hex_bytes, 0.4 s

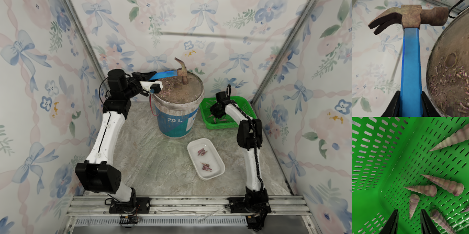R 289 836 716, -9 87 48, 61 43 -66, 30. L -95 405 567, 69 1 73, 19 96 -20, 25. Camera 884, 0 78 63, 100 -1 0

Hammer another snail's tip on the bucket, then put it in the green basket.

77D8393A666B7D7974AD1800800800800800800FFF
